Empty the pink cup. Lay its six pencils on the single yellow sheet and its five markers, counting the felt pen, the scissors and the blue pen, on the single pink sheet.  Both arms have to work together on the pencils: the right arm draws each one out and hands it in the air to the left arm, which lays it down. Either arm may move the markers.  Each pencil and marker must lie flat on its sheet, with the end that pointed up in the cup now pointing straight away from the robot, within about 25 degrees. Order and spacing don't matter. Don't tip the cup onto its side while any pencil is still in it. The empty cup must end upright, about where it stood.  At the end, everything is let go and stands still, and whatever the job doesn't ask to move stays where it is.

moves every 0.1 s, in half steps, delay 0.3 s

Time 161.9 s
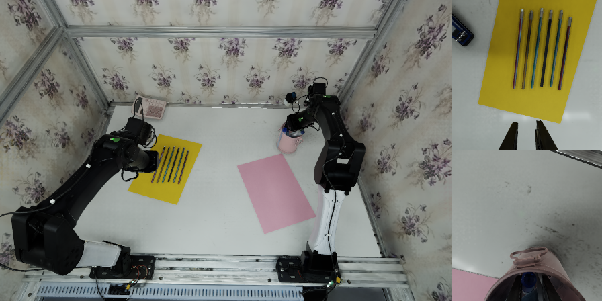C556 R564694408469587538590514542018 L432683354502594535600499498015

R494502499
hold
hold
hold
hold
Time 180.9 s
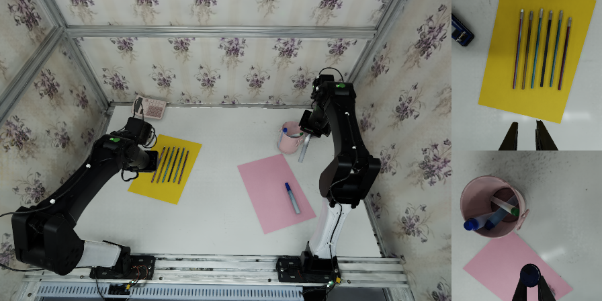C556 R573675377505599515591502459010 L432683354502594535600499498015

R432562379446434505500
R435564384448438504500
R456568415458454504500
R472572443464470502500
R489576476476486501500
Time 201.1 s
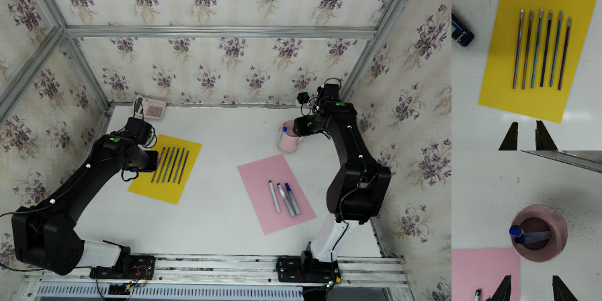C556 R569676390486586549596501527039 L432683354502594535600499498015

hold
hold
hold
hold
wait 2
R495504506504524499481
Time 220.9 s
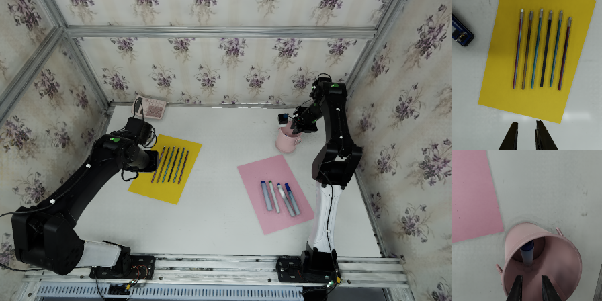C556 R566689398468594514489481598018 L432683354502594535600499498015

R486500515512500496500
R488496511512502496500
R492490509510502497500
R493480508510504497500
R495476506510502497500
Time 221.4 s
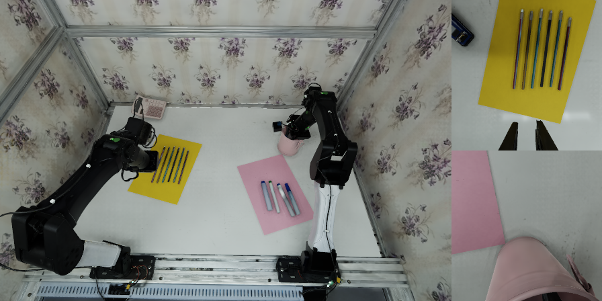C556 R563700398468594511486484598017 L432683354502594535600499498015

R495476504509502498500
R497476502508502497500
R497476502506502498500
R497476502506502498500
R497476502506502498500
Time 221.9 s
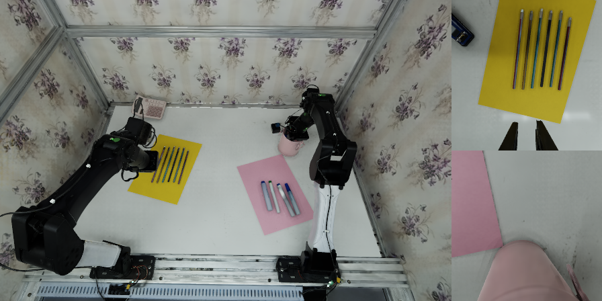C556 R563702399469594512486483598017 L432683354502594535600499498015

R497476502507502500500
R498478501506502498500
R500484500
R500494500
R502504499
R502506499
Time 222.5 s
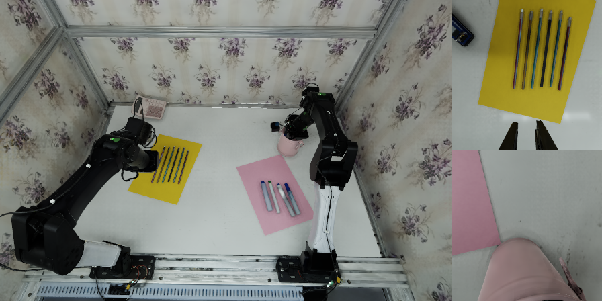C556 R562699399470594515487480597017 L432683354502594535600499498015

R502506499
R502506499
R502506499
R502506499
R502504499
R502504499
R502504499
hold
R504496499498500501506
R509490498498500501506
R516474498
R520462497
R528454494
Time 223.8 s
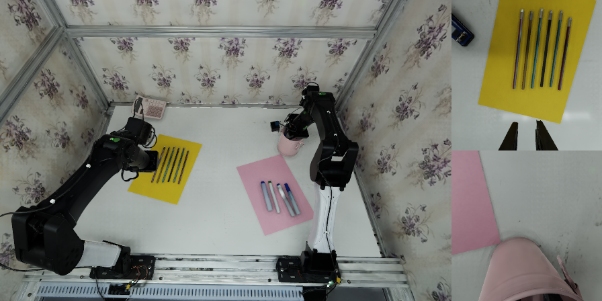C556 R562698399470594516487480597021 L432683354502594535600499498015

R532458489
R522458479493524510500
R510458470489548518500
R499450466489572526500
R495418476499586528500
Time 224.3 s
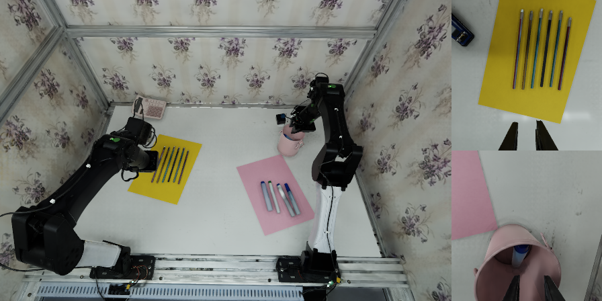C556 R566687400471594521489475596022 L432683354502594535600499498015

R497410490509594528517
R499422498512596529517
R501450502510594530510
R503468508507594530500
R506478511509594528500
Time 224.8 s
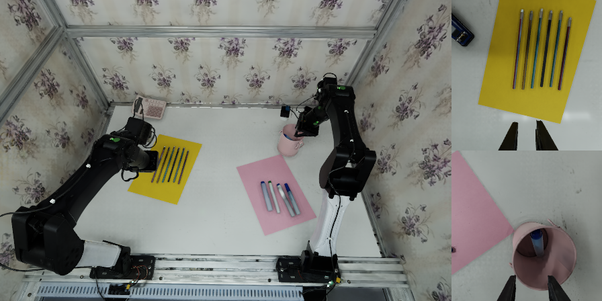C556 R567679391471593525533485593034 L432683354502594535600499498015

R508480511510596527500
R510478510511598524500
R510474513514598525500
R506470521515570516500
R506472525516544511500
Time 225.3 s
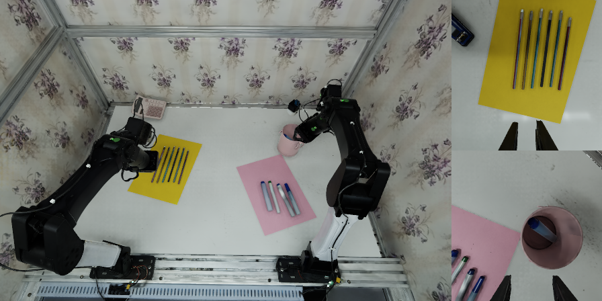C556 R568679385476590537580496560039 L432683354502594535600499498015

R507472530515524504500
R504478525513512500500
R503480520513506500500
R500480520512504499500
R499482516512502499500
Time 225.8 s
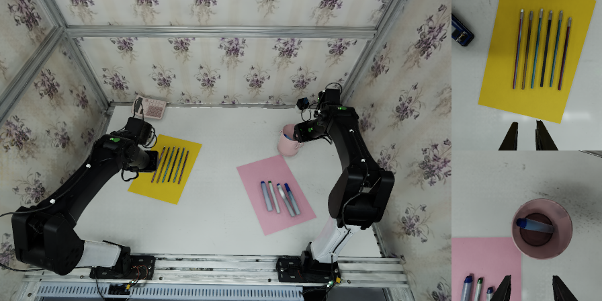C556 R569678384484588545596502529039 L432683354502594535600499498015

R500484510509500498500
R499488506
R501494502
hold
R500504497
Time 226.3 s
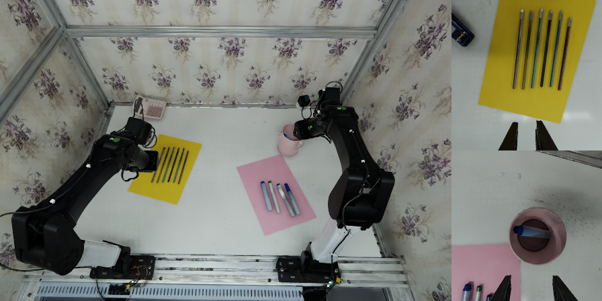C556 R569675386485586549596501527039 L432683354502594535600499498015

R500504497
hold
hold
hold
hold
R498508507500474493485
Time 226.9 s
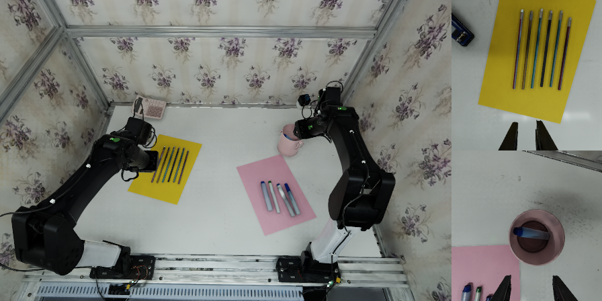C556 R569675387486585550596500527039 L432683354502594535600499498015

R497514512501448484485
R494520519499426478491
R492530526498412477500
R493540520495410476500
R491544512493410478500
R489542508492406476500
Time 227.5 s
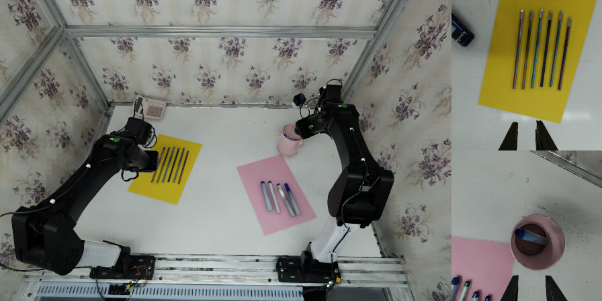C556 R568674389482585549588492548025 L432683354502594535600499498015

R487542510494402475500
R487546510491400474500
R486554505489398476500
R489548496488426484500
R490540480485452494500
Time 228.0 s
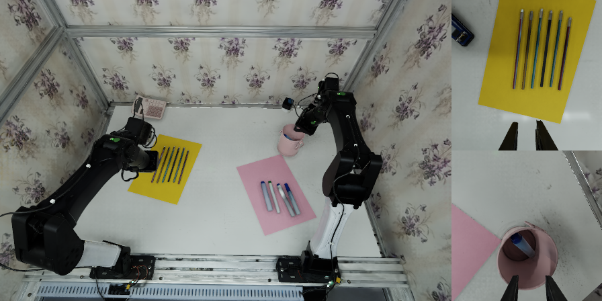C556 R568678396475589538548477585025 L432683354502594535600499498015

R488530471484474499500
R490520480488486504500
R490522487488492504500
R492522489489496506500
R491520492489498506500
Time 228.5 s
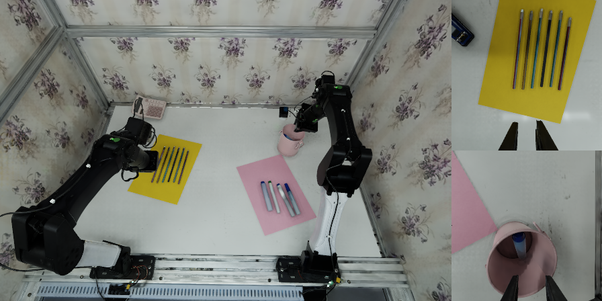C556 R568682398473592528513475596025 L432683354502594535600499498015

R492516493491498504500
R495510496
hold
hold
hold
